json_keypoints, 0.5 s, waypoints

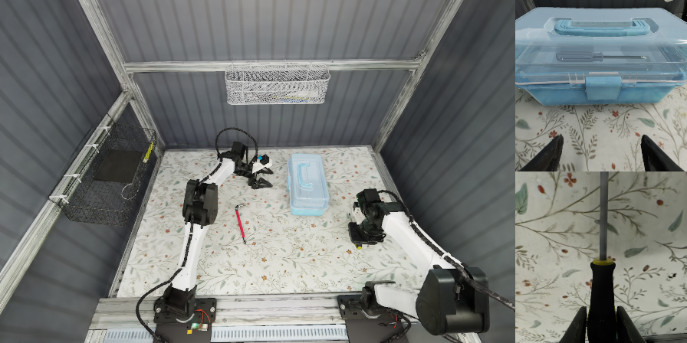R 200 -305 77, 8 -3 -100, -7 -100 2, 24. L 484 3 88, -9 -90 -43, -100 8 3, 70. Camera -122 54 884, 63 0 -77, -2 -100 -2
{"right": {"points": [190.7, -301.7, 196.6, 201.7, -283.0, 76.6, 198.7, -327.1, 77.6]}, "left": {"points": [495.0, 111.2, 139.8, 439.8, 7.1, 89.8, 529.0, -0.5, 87.2]}}

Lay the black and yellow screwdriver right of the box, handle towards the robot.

{"right": {"points": [250.7, -297.2, 180.1, 269.9, -286.9, 61.6, 269.6, -306.9, 61.5]}, "left": {"points": [494.9, 110.9, 140.8, 439.8, 6.9, 90.0, 529.7, -0.6, 87.8]}}
